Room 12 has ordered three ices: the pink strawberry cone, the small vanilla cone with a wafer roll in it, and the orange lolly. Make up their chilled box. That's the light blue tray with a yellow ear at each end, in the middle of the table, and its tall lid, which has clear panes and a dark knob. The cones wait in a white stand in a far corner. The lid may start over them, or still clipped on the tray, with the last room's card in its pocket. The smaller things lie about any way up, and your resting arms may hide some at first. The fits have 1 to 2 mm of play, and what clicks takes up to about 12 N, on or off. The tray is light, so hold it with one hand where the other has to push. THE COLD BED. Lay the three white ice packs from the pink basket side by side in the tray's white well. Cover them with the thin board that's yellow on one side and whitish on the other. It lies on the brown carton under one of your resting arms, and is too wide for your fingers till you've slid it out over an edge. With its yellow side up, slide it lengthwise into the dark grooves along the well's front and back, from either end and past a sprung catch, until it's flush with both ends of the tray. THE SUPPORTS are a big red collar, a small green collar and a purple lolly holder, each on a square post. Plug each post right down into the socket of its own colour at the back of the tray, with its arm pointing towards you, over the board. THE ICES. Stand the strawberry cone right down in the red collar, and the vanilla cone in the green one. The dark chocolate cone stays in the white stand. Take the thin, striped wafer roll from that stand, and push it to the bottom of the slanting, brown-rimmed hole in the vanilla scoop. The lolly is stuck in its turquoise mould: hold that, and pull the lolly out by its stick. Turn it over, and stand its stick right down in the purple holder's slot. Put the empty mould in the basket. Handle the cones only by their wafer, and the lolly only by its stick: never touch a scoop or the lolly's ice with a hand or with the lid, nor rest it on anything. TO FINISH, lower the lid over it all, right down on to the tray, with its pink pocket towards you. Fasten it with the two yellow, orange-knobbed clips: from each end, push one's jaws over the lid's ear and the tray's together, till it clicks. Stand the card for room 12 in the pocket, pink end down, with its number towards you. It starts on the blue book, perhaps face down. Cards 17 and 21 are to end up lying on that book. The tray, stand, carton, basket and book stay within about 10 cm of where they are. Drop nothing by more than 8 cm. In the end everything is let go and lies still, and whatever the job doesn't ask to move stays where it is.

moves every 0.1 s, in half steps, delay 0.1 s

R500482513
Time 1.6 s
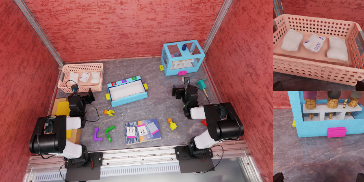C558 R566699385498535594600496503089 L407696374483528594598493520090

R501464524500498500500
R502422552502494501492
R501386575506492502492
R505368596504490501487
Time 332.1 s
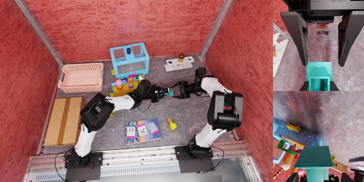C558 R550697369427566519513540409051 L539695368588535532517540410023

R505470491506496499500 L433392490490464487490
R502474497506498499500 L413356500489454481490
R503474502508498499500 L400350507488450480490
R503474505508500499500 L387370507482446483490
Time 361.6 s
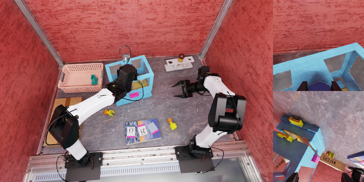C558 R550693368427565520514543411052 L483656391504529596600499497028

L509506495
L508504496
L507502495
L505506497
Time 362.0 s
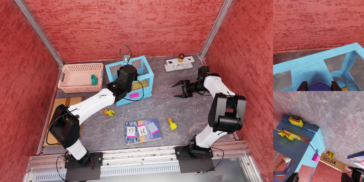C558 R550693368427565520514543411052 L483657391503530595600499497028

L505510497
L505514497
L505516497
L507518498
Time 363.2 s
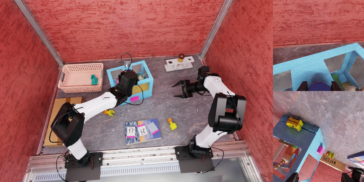C558 R550693368427565520514543411052 L483667390503530595600499497028

L506514499
L504510498
L505508497
L505504497
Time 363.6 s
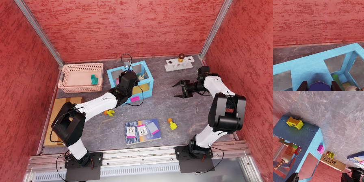C558 R550693368427565520514543411052 L483668390504529596600499497028

L505502497
L504502498
L504502498
L505502497
L505502497
L504502498
L504502498
hold
L503498500
L500494500
L500494500497500500524
L500494500497500500524
L500494500497500500522
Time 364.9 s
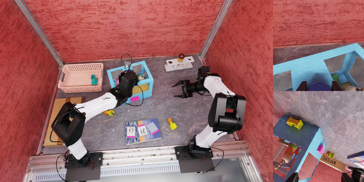C558 R550693368427565520514543411052 L483667391503528596600498497050

L501504496
L501510496495504503500
L501512496493504505500
L501512496493502505500
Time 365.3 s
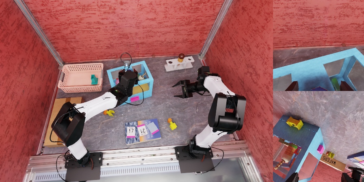C558 R550693368427565520514543411052 L483666391503527596600497498051

L501494483495504503500
L502472471
L497440456494500495500
L494414447490494490500
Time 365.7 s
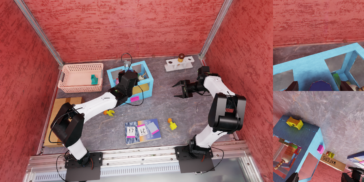C558 R550693368427565520514543411052 L483666389503531595600499497051

L471400433472480475500
L450408419453466465500
L418452401433456459500
L396502384420450459500
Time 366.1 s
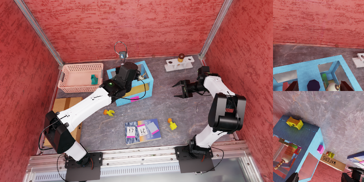C558 R550693368427565520514543411052 L482640380502540592597477507051

L384570366409450460500
L382606360403450461500
L382630360404450457500
L392632363408450452500
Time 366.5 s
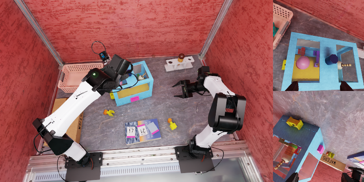C558 R550693368427565520514543411052 L466647364496572569585466541051

L407644372414452447500
L423658382416454445500
L447668404420456444505
L464666423425458443505
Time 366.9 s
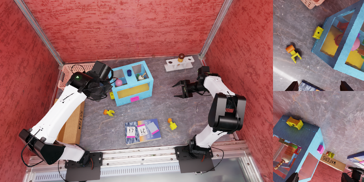C558 R550693368427565520514543411052 L448668347502594535560471575053

L489662450431462442500
L504654473438462443500
L519638495447468448500
L526624506451470453500
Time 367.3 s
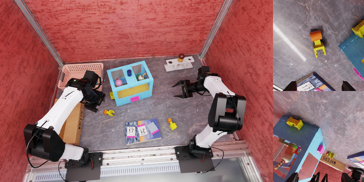C558 R550693368427565520514543411052 L443693343521598506535487593055

L529588508464478461500
L527562504472484470500
L521536493482490481500
L512524484484494488500
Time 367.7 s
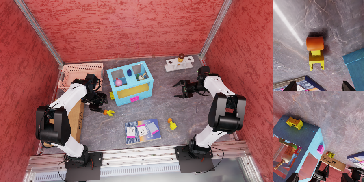C558 R550693368427565520514543411052 L446703347534594497525494597055

L507516478486496492500
L503518474485496493500
L501518473485496496500
L500518472485496496500
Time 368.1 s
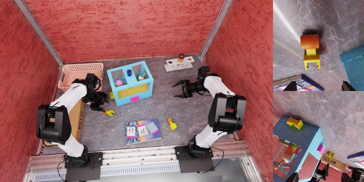C558 R550693368427565520514543411052 L447703347537593498524493597055

L502514476487498497500
L501510483490498497500
L500506487493500499500
L497502490
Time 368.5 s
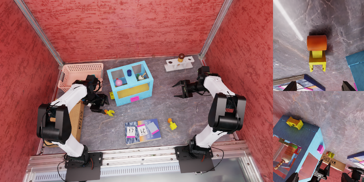C558 R550693368427565520514543411052 L447705345538592494523497597055

L499500494
hold
hold
hold
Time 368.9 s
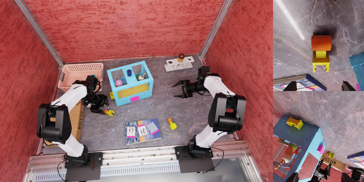C558 R550693368427565520514543411052 L447705344538592493523498597055

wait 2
L507516501
L516532502
L522546502
L522548507
L518538512
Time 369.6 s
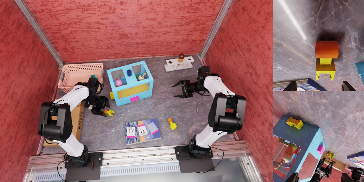C558 R550693368427565520514543411052 L449711342537592489523502597055

L515530517507500498500
L516524515507500498500
L516522512506500499500
L515516510
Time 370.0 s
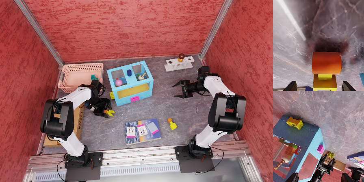C558 R550693368427565520514543411052 L450716343537592490523501597055

L514514508
L511516509
L511518506
L511516506
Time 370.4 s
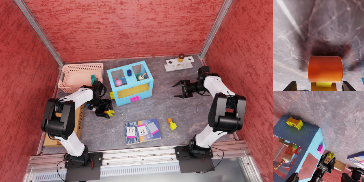C558 R550693368427565520514543411052 L451718343537592490523501597055

L509510507
L508504509
L507502508
L505502507
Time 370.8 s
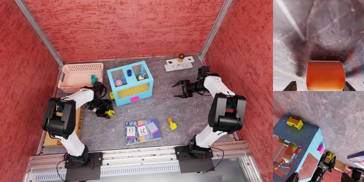C558 R550693368427565520514543411052 L452719343537592490523501597055

L506502505
L505502504
hold
hold
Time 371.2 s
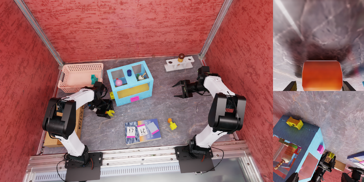C558 R550693368427565520514543411052 L452719343538592492523499597055

hold
hold
hold
L498500499500500500491
L500500500500500500491
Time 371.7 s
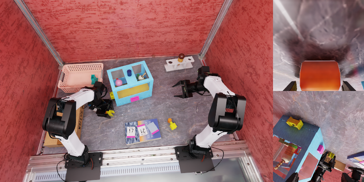C558 R550693368427565520514543411052 L452719344538592492523499597052

L500500500500500500482
L500498500500500500482
L500498500500500500482
L500500500500500500482
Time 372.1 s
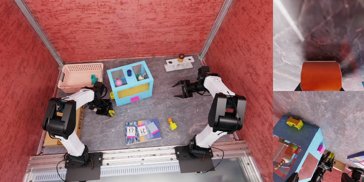C558 R550693368427565520514543411052 L452719343538592492523499597028

L500500500500500500482
L500498500500500500491
L500500500500500500491
R493500499508492499500 L498478499500500500491
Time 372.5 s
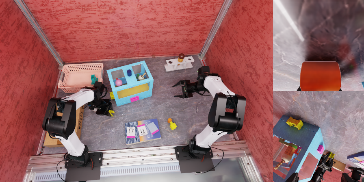C558 R550693368427565520514543411052 L452719343538592492523499597028

R485500496517486498500 L498454499
R476500491535472495500 L482438475510516500490
R468498485552460493500 L465424457524532499490
R458490482569448491500 L458436431535554497490
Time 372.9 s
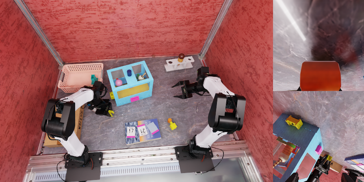C558 R548694367427565519523550417052 L451713341538592493527496596028

R453484485582442491500 L452462410538568500490
R452482487589440492500 L464484410539580503490
R452484490592438491500 L477488420543586504490
R453484491593438492505 L493482438547588502490
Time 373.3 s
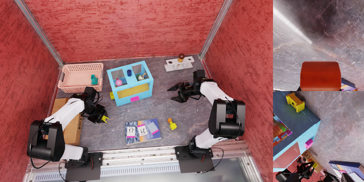C558 R542694363424562521545573448052 L446708327539592498556479580028

R452482493596438492505 L503478448550588502490
R451482491596440492500 L516478461551588500490
R451480491597440493500 L525478469551586500490
R451478491599442495500 L537478483551586500490
